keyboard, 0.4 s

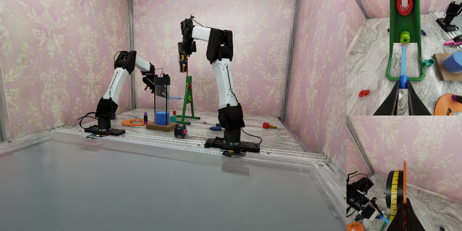R 81 -140 1288, 2 33 94, 100 -8 1, 5. L -39 122 1299, 74 57 -34, -43 3 -90, 16. Camera 273, 0 19 98, 100 0 0

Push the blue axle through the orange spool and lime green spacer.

R> x5 L> a28 w15 x16
